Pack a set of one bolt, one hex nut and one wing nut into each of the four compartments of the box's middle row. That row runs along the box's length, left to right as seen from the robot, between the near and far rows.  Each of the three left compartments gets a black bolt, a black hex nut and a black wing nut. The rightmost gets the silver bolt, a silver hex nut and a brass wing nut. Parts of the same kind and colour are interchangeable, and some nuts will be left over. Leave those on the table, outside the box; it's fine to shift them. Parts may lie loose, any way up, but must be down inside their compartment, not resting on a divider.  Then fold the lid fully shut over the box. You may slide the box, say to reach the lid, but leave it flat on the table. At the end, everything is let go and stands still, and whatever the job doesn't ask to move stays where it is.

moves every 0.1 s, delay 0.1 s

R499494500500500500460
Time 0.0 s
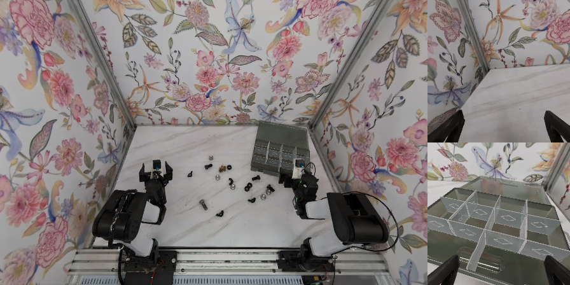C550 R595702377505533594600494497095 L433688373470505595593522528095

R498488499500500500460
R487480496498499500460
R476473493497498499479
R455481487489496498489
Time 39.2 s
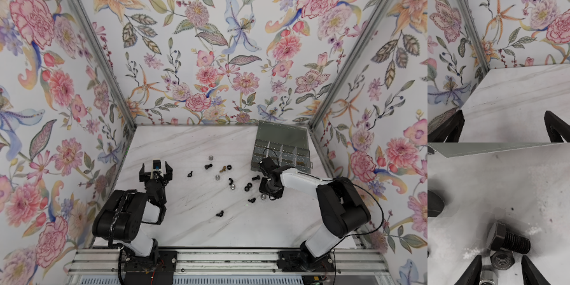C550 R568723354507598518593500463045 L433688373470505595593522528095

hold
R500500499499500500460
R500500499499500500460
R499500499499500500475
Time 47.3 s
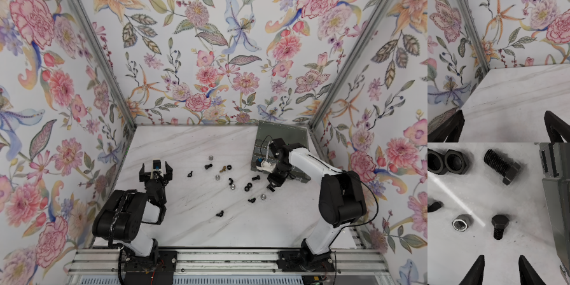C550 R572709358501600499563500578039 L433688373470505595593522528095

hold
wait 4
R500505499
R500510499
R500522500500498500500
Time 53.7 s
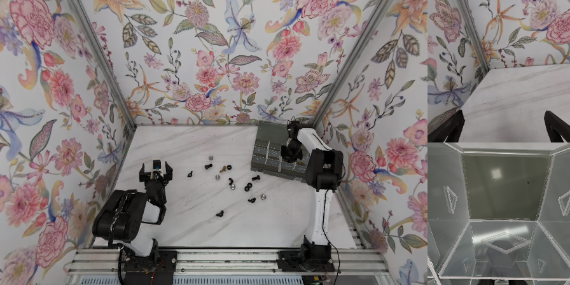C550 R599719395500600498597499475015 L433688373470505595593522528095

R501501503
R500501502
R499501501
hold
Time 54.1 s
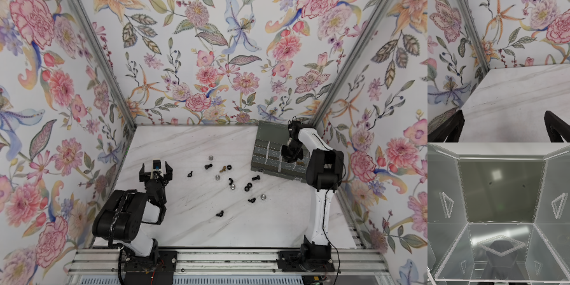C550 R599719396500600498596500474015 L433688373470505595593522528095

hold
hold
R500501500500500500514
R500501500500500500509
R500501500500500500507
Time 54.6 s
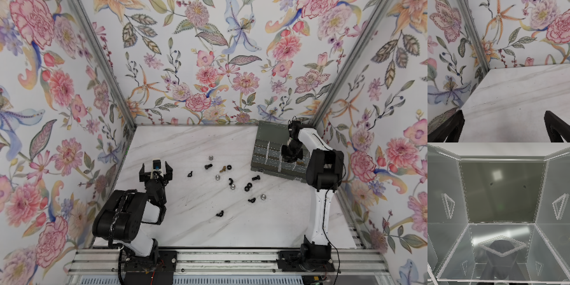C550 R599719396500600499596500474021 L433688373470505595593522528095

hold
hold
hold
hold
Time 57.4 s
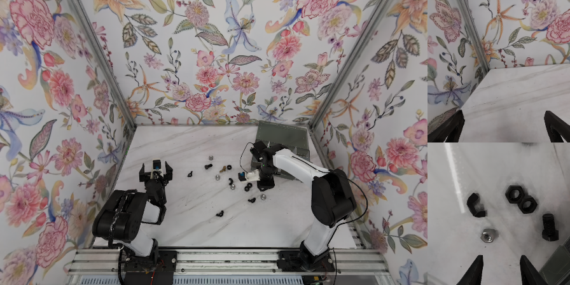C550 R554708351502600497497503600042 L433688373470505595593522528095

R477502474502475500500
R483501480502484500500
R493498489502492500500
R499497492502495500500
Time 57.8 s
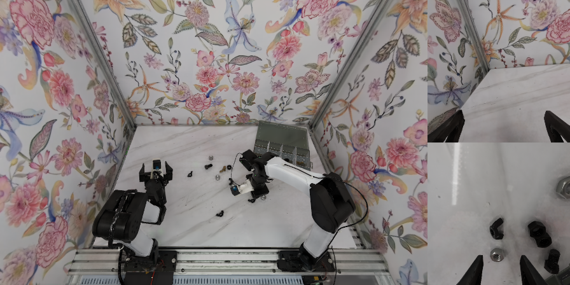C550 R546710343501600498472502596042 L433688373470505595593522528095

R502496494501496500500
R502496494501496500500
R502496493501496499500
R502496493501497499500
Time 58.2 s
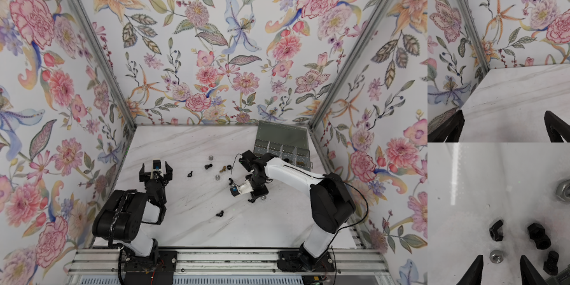C550 R546710343501600499471501596042 L433688373470505595593522528095

R502496494
R502498496
R503500498
R503501497
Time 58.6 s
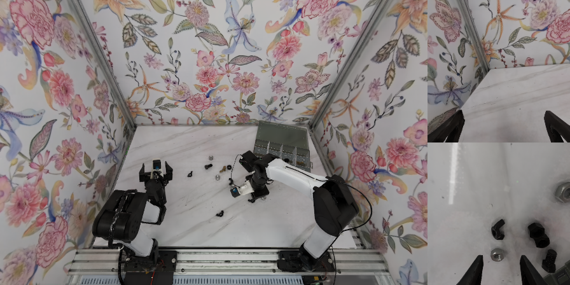C550 R546709342501600501469500595042 L433688373470505595593522528095

R502501498
R501501498
hold
hold
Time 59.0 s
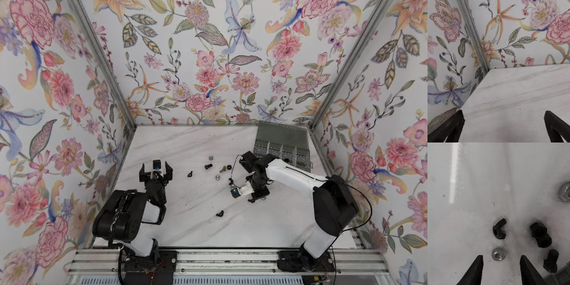C550 R546709342501600500469500595042 L433688373470505595593522528095

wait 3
R500505500
R500510500
R499522500
R497532502
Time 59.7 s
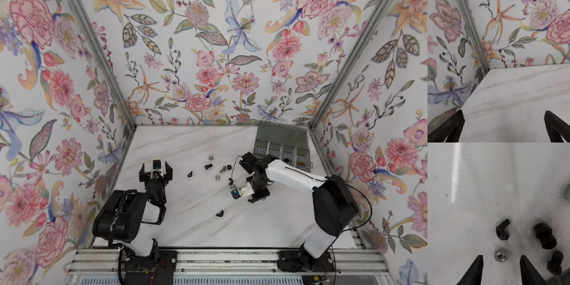C550 R547711341502600499469502595042 L433688373470505595593522528095

R496534504
R494533507
R494525509
R493519509502500502500
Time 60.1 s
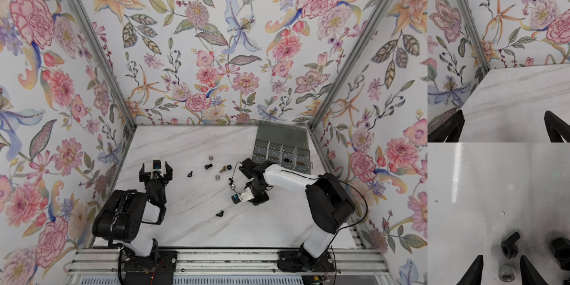C550 R548719339503600498469503595042 L433688373470505595593522528095

R495513507
R496510506
R497508504
R498507503
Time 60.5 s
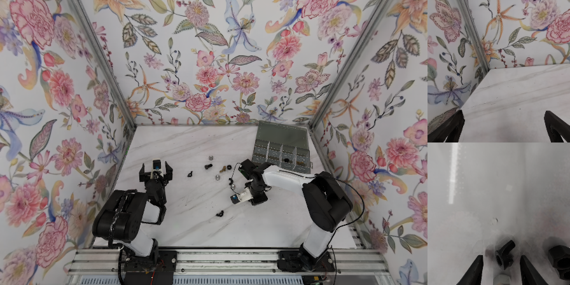C550 R547722341502600500469501595042 L433688373470505595593522528095

R498507502
R498507502
R499506502
R499504501
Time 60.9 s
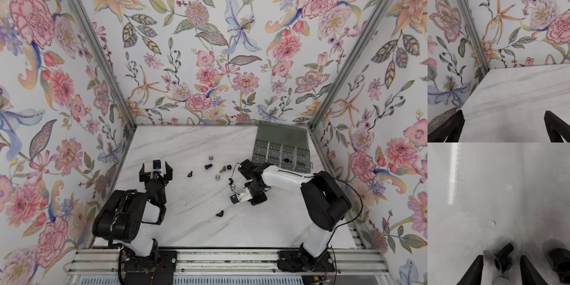C550 R546723341502600499469501595042 L433688373470505595593522528095

hold
hold
hold
hold
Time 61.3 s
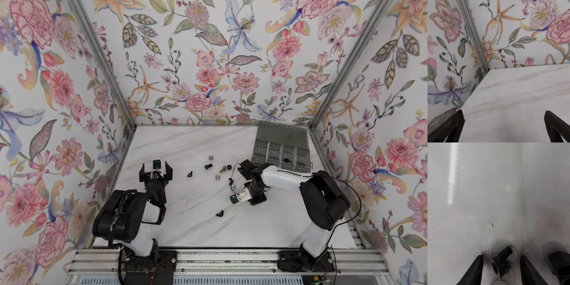C550 R546723341502600500468501595042 L433688373470505595593522528095

R500500500500500500460
R500500499500500500460
R500500500500500500480
R500500500500500500485
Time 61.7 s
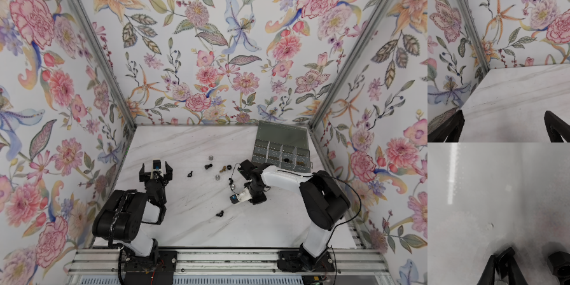C550 R546724341502600500468501595016 L433688373470505595593522528095

R500500500500500500486
R500500500500500500486
R500494500
R500487500
R503471503500505500490
R506456506500509501490
R512449515501519501490
R520449520502529502490
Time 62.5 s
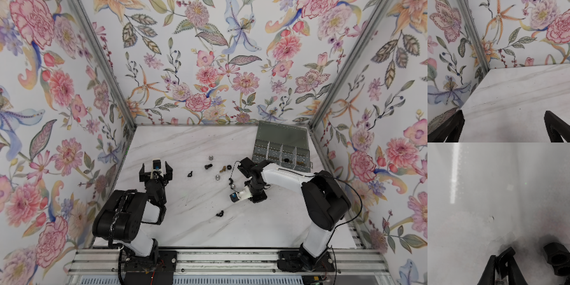C550 R546718343502600499471502596015 L433688373470505595593522528095

R530457523500540501490
R535464524499546500490
R537469527499550500490
R536475530499552501490
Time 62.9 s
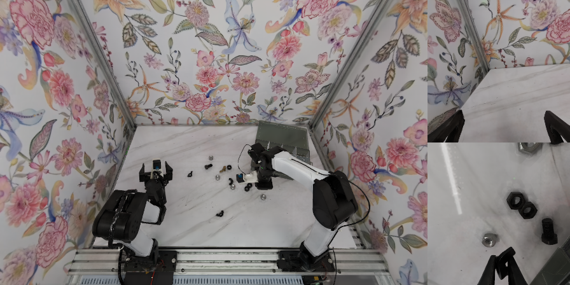C550 R555707353501600501508499600015 L433688373470505595593522528095

R537483531498553501490
R537487531497554501490
R537487532498554501490
R536486533499554501490
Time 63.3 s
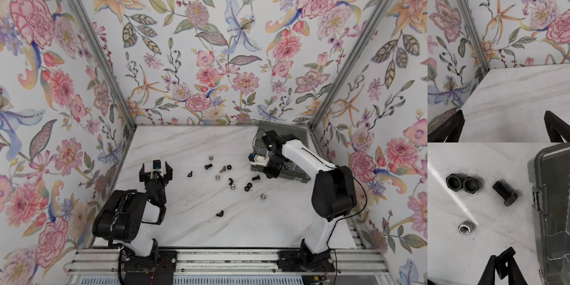C550 R567703365501600500556499583015 L433688373470505595593522528095

R535486532499554501490
R535487532499554501490
R536487532499554501490
R537487533500554501490
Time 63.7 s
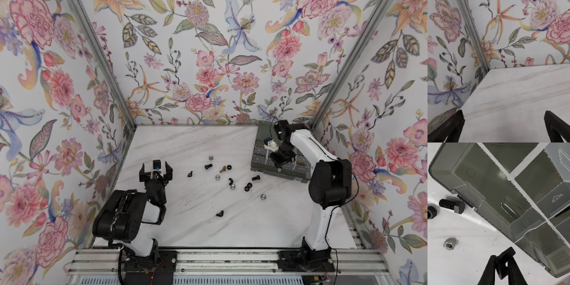C550 R579700379501600500590499544015 L433688373470505595593522528095

R536488532500552501490
R535490531500550502490
R533497528499540502490
R532504525499532501490
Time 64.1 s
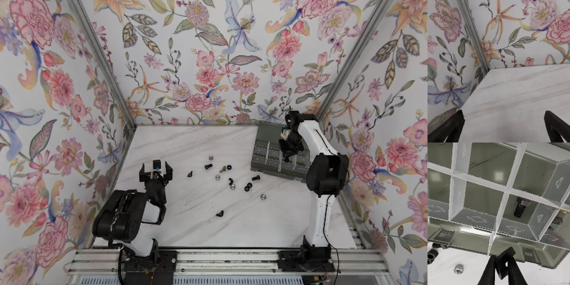C550 R591698392501600502600500496015 L433688373470505595593522528095

R523514514498521501490
R513521506498512501490
R505525500498507500490
R502529503500504500490
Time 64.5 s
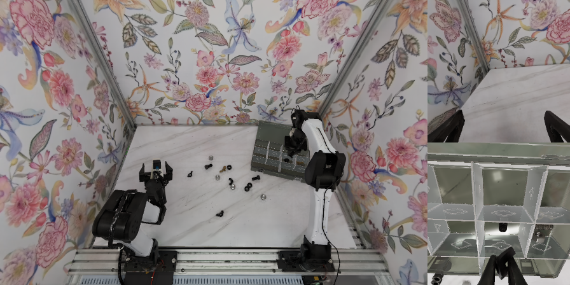C550 R599704397500600498597500477015 L433688373470505595593522528095

R501530505502503500490
R501528507504503500490
R501521509505503500490
R501513511506503499490
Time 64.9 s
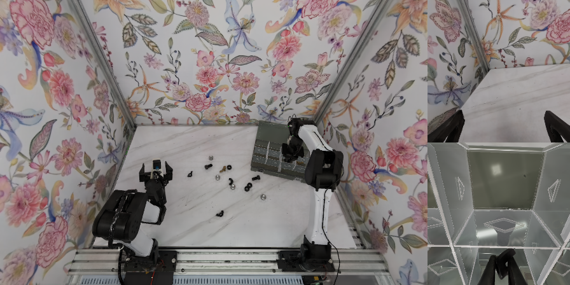C550 R598716394500600494597499476015 L433688373470505595593522528095

R501503511506503499490
R502498509505502499490
R502495508504502499490
R502494507504502499490
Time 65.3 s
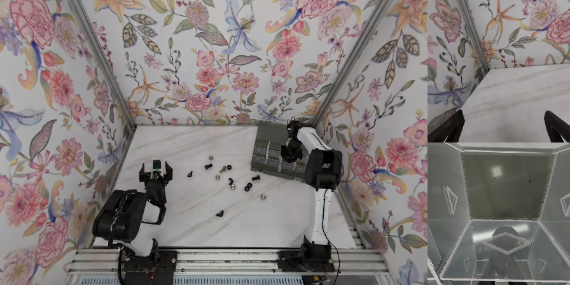C550 R598719395500600495597499475015 L433688373470505595593522528095

R502494507504502499490
R502494507504502499490
R501494506503502499490
R501494505503501499490
R501494504
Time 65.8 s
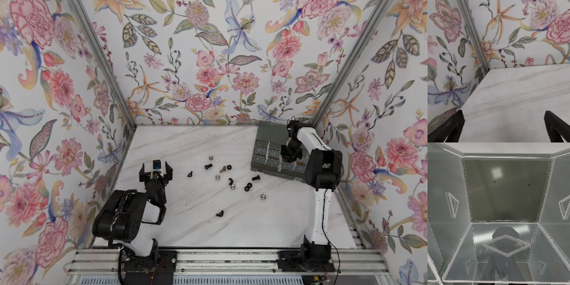C550 R598719396500600497597500474015 L433688373470505595593522528095

R501495502
R501495501
R500495501
R500495501
R500495501
R501495501
R501495501
R500496500
R500496500
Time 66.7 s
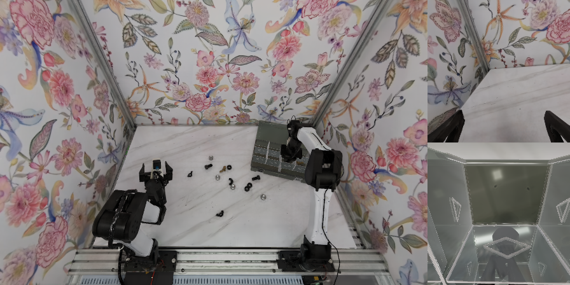C550 R598719397500600498596500473015 L433688373470505595593522528095

R500498500
hold
R500502499
R500503498
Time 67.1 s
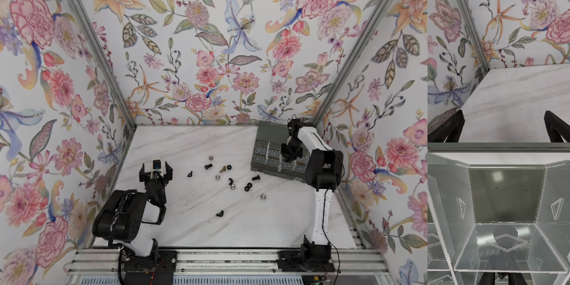C550 R599717397500600500596500473015 L433688373470505595593522528095

R501503498
R500503498
R500502498
R500502498
R501502498
R500502498499500500514
R500502498499500500509
R500502498499500500507
R500502498
R500502498
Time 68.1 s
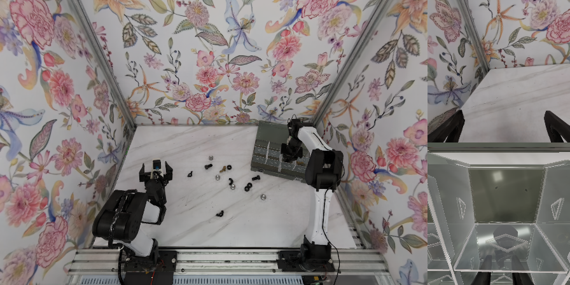C550 R599717397500600500596500473024 L433688373470505595593522528095

R500502499
R500502499
R500495499
R500489499
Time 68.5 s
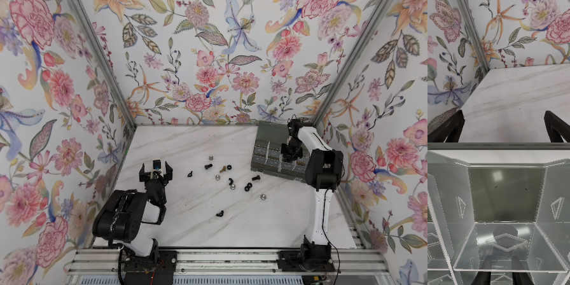C550 R599717397500600499596500473024 L433688373470505595593522528095

R500470500
R500453502
R494444498502503500500
R488447489500505500500
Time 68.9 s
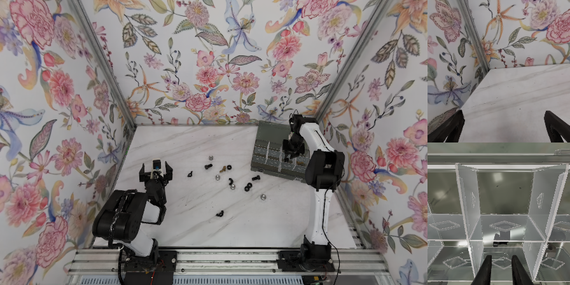C550 R599708399500600501596500473024 L433688373470505595593522528095

R475465474498510499521
R462474468500512498521
R445490462504516498512
R436503464509520497500
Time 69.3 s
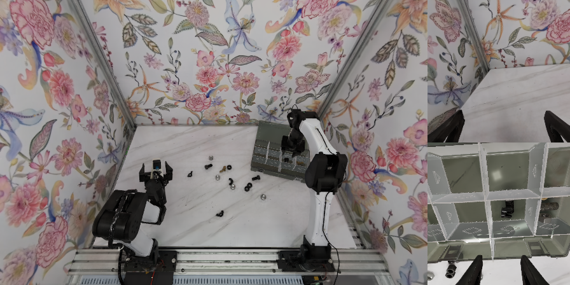C550 R591697390502600499594498466044 L433688373470505595593522528095

R433515468512525496500
R432520475515528496500
R432520479516530497500
R433520478517531497500
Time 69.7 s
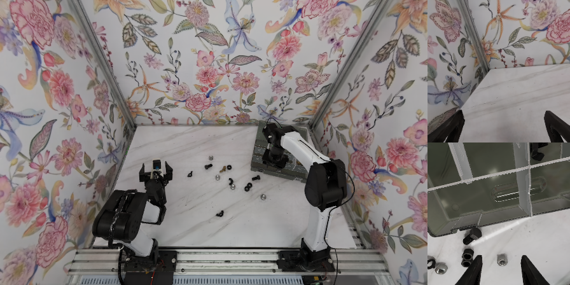C550 R569702373508600501588493452044 L433688373470505595593522528095

R441516481516528498500
R449513483514524499500
R466508492511519500500
R478505497509515500500
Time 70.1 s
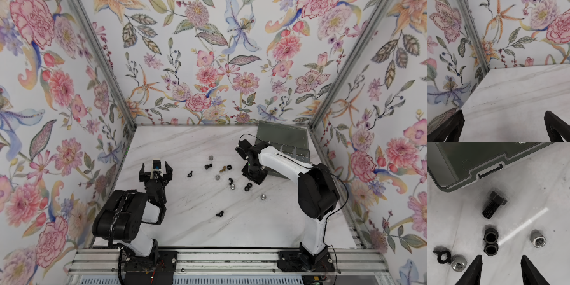C550 R549708362513599508577495437044 L433688373470505595593522528095

R491503502506510500500
R497503503504507499500
R499503504503504499500
R499503503503502499500
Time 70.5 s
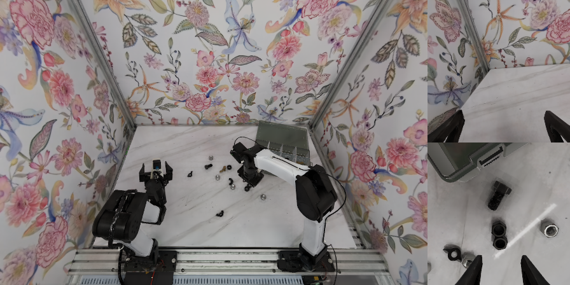C550 R546709361514598512570499429044 L433688373470505595593522528095

R499503503
R499503503
R499502503
R500502502
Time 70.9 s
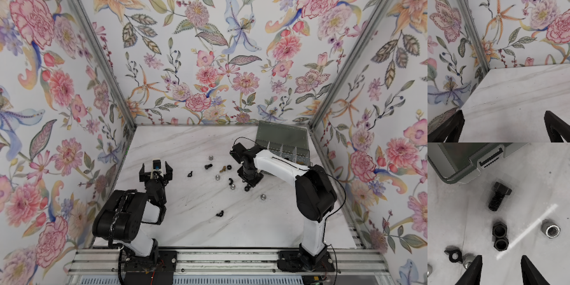C550 R545709362514598513570500428044 L433688373470505595593522528095

R500502501
hold
hold
hold
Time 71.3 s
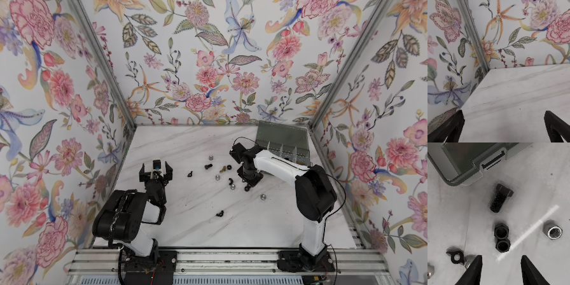C550 R545709362515598514569500428044 L433688373470505595593522528095

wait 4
R501506500
R502511501499499500500
R504522503499497500500
R505531506499495500500
R504532507500495500500
R503528510501496501500
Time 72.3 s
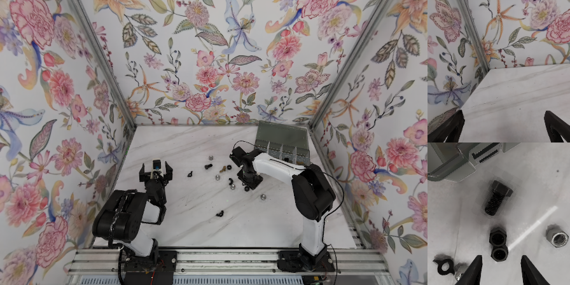C550 R546716361516598513571498430044 L433688373470505595593522528095

R501519511502498502500
R501513511502499502500
R501507509
R501504506
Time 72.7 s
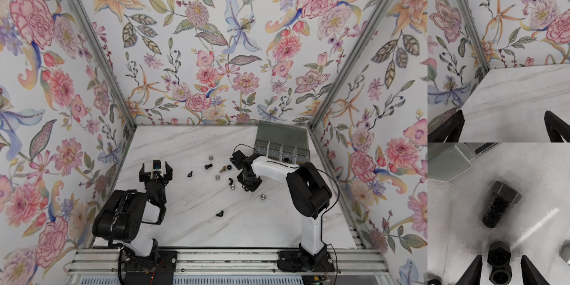C550 R547722363515598514572499431044 L433688373470505595593522528095

R502502504
R503502503
R503502503
R503502502
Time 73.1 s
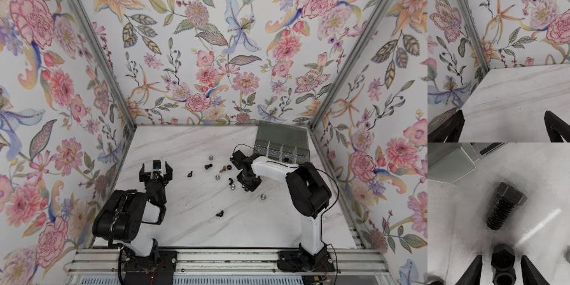C550 R546722364514598515572500431044 L433688373470505595593522528095

R503502501
R502502501
R500501500
hold
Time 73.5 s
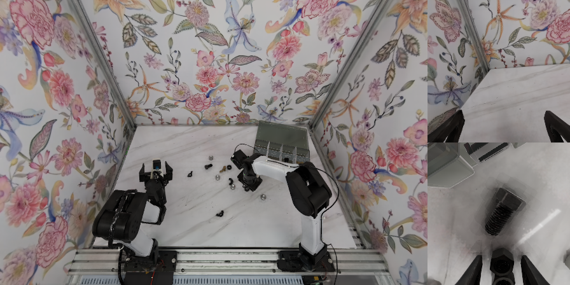C550 R547723364514598515573500431044 L433688373470505595593522528095

hold
hold
hold
R499500499500500501460
R499500500500500501460
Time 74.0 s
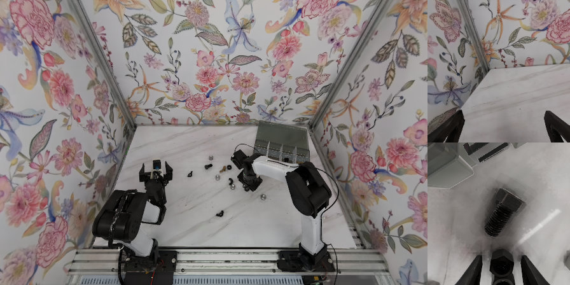C550 R547723364515598515573499431034 L433688373470505595593522528095

R499500499500500501476
R499500499500500501477
R499500499500500501477
R499493499
R499487499
R502468501499498501490
R505450502499497501490
R517434511498492502490
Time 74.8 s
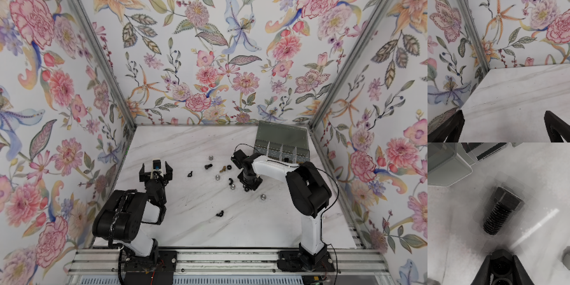C550 R547722364515598513573498432024 L433688373470505595593522528095

R530426518498488503490
R550435524495484503490
R564449527492480502490
R570465528490476501490
